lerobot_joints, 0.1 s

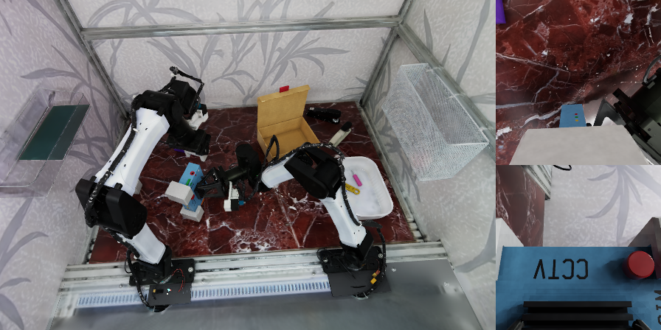R joints 47 129 68 52 -65 -100, 227 169 122, -38 92 -6, -6 4 100, 64. L joints -20 93 101 -83 4 2, 305 172 243, 21 -17 -96, -41 -91 7, 67. Camera -199 32 872, 57 -2 -82, -6 -100 -2
{"right_j1.pos": 46.6, "right_j2.pos": 128.6, "right_j3.pos": 68.1, "right_j4.pos": 52.3, "right_j5.pos": -65.4, "right_j6.pos": -99.5, "right_grip.pos": 69, "left_j1.pos": -20.3, "left_j2.pos": 93.1, "left_j3.pos": 100.7, "left_j4.pos": -82.7, "left_j5.pos": 4.4, "left_j6.pos": 1.9, "left_grip.pos": 71}

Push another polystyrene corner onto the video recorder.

{"right_j1.pos": 46.6, "right_j2.pos": 128.6, "right_j3.pos": 68.1, "right_j4.pos": 52.3, "right_j5.pos": -65.4, "right_j6.pos": -99.5, "right_grip.pos": 24, "left_j1.pos": -19.9, "left_j2.pos": 92.8, "left_j3.pos": 99.0, "left_j4.pos": -82.6, "left_j5.pos": 4.7, "left_j6.pos": 1.2, "left_grip.pos": 27}
